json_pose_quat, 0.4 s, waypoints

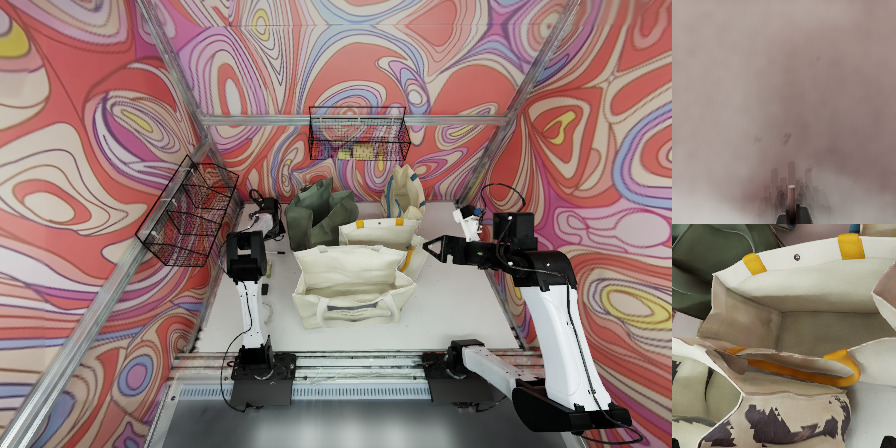R 234 -209 349, 57 54 -62, 24 -83 -50, 92. L 531 362 22, 36 20 -91, 43 -90 -3, 2. Camera -124 67 893, 63 1 -77, 0 -100 -1
{"right": {"position": [0.234, -0.209, 0.349], "rotation": [0.289, -0.900, -0.030, -0.325], "gripper": 0.092}, "left": {"position": [0.531, 0.362, 0.022], "rotation": [0.060, -0.954, -0.211, -0.203], "gripper": 0.002}}

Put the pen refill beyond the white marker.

{"left": {"position": [0.539, 0.356, 0.011], "rotation": [0.047, -0.956, -0.199, -0.211], "gripper": 0.018}}
